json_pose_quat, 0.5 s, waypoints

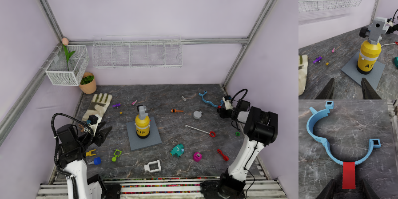R 490 -463 14, 74 13 -66, 15 -99 -2, 45. L 254 268 230, 75 -59 -30, -61 -79 0, 41. Camera -110 67 878, 63 -2 -77, -2 -100 0
{"right": {"position": [0.490, -0.463, 0.014], "rotation": [0.040, -0.909, -0.063, -0.410], "gripper": 0.045}, "left": {"position": [0.254, 0.268, 0.230], "rotation": [0.193, 0.762, -0.260, 0.560], "gripper": 0.041}}

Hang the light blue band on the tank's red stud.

{"right": {"position": [0.500, -0.462, 0.018], "rotation": [0.035, -0.904, -0.063, -0.422], "gripper": 0.046}, "left": {"gripper": 0.040}}
